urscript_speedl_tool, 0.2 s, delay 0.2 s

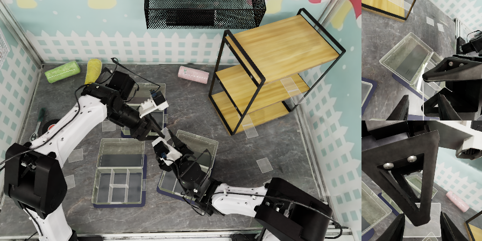R -21 701 311, -48 12 87, 77 -42 48, 47. L -41 691 326, 77 62 -16, 24 -50 -83, 39. Camera 863, 4 88 47, 100 -4 0

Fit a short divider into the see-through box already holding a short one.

speedl(in_tool([0.001, -0.002, -0.001, -0.01, -0.01, -0.01]), a=5) # right
rq_move(140) # right
speedl(in_tool([-0.001, 0.000, 0.002, -0.01, -0.01, -0.02]), a=5) # left
rq_move(255) # left
